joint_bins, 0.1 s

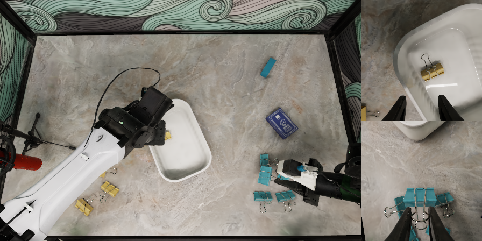R joints -24 77 47 -67 -45 -96, 211 -266 111, 20 68 -70, 94 -33 -5, 20. L joints -35 107 85 -55 -6 -32, 338 86 99, 24 -5 -97, -5 -100 4, 44. Camera 166 -4 753, 30 1 -95, 0 -100 -1

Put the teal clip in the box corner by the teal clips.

130 131 123 136 126 127 0 126 133 135 125 126 117 123
